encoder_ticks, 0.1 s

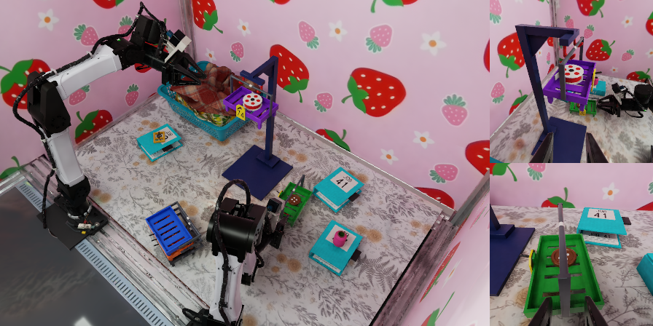R joints 25 110 15 81 19 5, 362 -201 61, 97 7 -24, 8 -100 0, 31. L joints -2 97 97 -34 67 31, 405 140 368, 30 -93 -21, -95 -31 1, 30. Camera -173 -534 1025, 49 43 -76, 65 -76 -1
2327,3302,2219,2964,2266,2100,31,2020,3150,3150,1661,2810,2403,30

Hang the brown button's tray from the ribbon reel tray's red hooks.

2328,3302,2222,2980,2263,2097,30,2020,3150,3150,1660,2810,2403,30
